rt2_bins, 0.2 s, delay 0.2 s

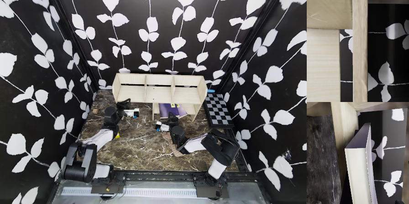R 359 -70 139, 98 17 -12, 13 -7 99, 74. L 414 208 244, 92 -40 -4, -4 1 -100, 12. Camera -113 52 893, 63 -1 -78, 1 -100 2

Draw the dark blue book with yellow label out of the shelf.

0 129 133 128 124 126 128 63 128 128 128 128 128 128 255
